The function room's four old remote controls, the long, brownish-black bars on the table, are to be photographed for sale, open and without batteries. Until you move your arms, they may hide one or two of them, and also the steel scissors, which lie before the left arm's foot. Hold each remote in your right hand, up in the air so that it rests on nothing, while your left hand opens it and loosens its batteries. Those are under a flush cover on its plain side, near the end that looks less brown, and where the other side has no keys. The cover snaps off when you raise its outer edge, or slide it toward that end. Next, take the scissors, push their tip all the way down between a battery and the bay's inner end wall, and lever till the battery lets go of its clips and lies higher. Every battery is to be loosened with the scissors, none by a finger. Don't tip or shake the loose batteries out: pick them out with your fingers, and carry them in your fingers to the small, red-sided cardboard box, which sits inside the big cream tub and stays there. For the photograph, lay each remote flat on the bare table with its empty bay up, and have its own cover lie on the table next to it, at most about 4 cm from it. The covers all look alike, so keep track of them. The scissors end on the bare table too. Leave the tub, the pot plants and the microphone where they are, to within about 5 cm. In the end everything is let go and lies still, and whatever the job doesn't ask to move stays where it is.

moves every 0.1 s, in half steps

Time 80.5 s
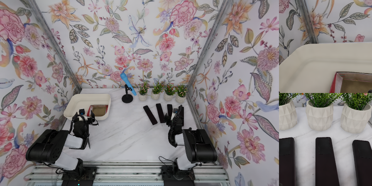C547 R568696375517531594599496484094 L396682371467505594593518532094

R490460476492496501465 L504464465481506493466
R481420454482494502466 L507428429462510485466
R473384435476490503483 L510396400447516479482
R465388429468488504500 L511428389421518475500
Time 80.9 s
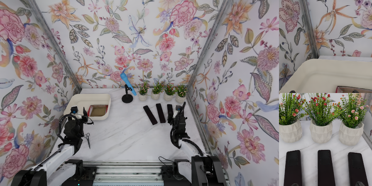C547 R567676370515527595599497485061 L396661364469501595594513530061

R464434419447488504500 L519476368386526471500
R463466409434488504500 L529478333370530466500
R465466404434488502500 L537448293367534458500
R465450398438488503500 L548424262367536450500
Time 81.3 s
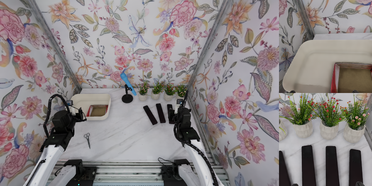C547 R562660362509541591600497491061 L396655359475531592597516521061

R468440393442488502500 L545402259373532452500
R471436390444490503500 L542386264381532456500
R474438386442490502500 L547416298404528461500
R476440384441490500500 L552460341422526466500
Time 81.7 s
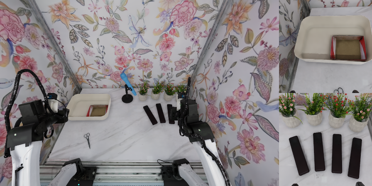C547 R556639349502559581600498500061 L394633338485564575599510511061

R474426393450490501500 L558506381442524470500
R473416402456492501500 L554542420457520478500
R486452425467496502500 L539540450472514484500
R501494445472502498500 L523518472487508492500
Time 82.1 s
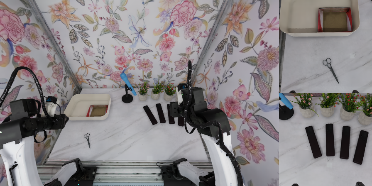C547 R549622341494568573600501507061 L399635327496579562600502503061

R514532458475504495500 L516506484494506495500
R512522471484504497500 L512502490
R509508482493502498500 L508500493
R506504487 L506498498
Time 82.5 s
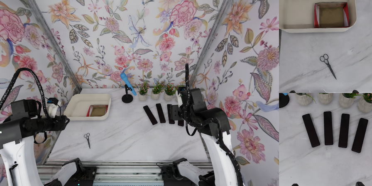C547 R550627336496575566600500506061 L400637325499581559600500501061

R504500492 L504496499
R503496495 L502496499
R503496497 L500496500
R502494499 L500496500
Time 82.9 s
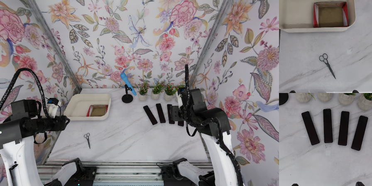C547 R551627336496576565600500506061 L401637325500581559600500500061

R500494500 L498496501
R500496500 L498496501
hold
hold
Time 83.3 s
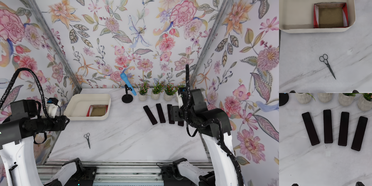C547 R551626335496576565600500506061 L401636325500580559600500500061

hold
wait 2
R486536530507494502511 L497546505491486499490
R471572555516488505511 L497592509481474500490
R464610570516482505507 L499634511471464495494
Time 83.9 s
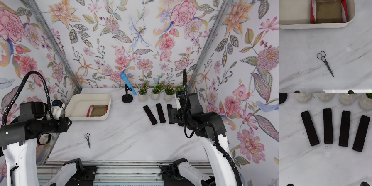C547 R550636337496576565600499507071 L403645325501584554600499500052

R457612581519478507500 L492644515468452493500
R453602589523476505500 L489640518471446495500
R450602587525474507500 L492640519471444495500
R450600587526472509500 L493640519473444494500
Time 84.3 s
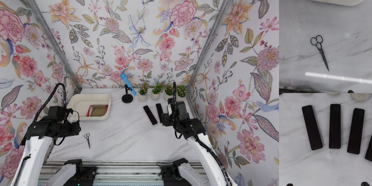C547 R546659346490575566599499515071 L406668326497593537598495518051

R450596587528472508500 L496642520473444494500
R447590590530472509500 L497646509467446496500
R446592593530472509500 L497648499463448495500
R446596593530472509500 L492600496475460500500
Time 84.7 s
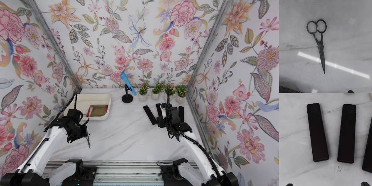C547 R540681357482571568597500525071 L407692326497599514592497539051

R447594590532472509500 L491552499489474504500
R447590590533472511500 L490514503499484504500
R449586590535472512500 L491510497498488507500
R459558570533476511500 L488510489495492506500
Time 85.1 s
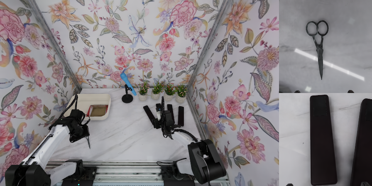C547 R535703367474568569594501534071 L407695328497599514589497546051

R469532548530482509500 L489510487494492506500
R476492531528486508500 L489510487494494506500
R483482520523490505500 L494508487493496504500
R488488508514490504500 L494506489
